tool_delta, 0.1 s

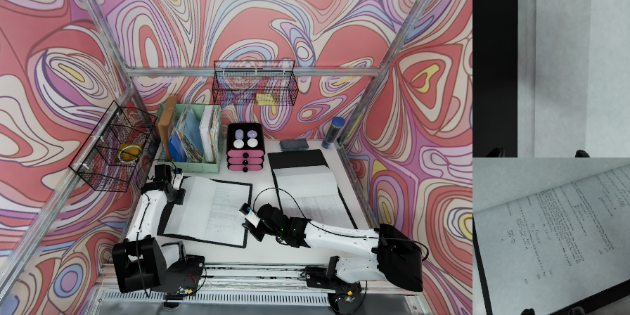R 24 783 295, -66 65 37, 50 1 87, 19. L -285 785 416, -4 93 38, 98 10 -14, 43. Camera 891, -2 77 63, 100 2 0

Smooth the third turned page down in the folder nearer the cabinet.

R509500498500503500501 L504498500501502499501
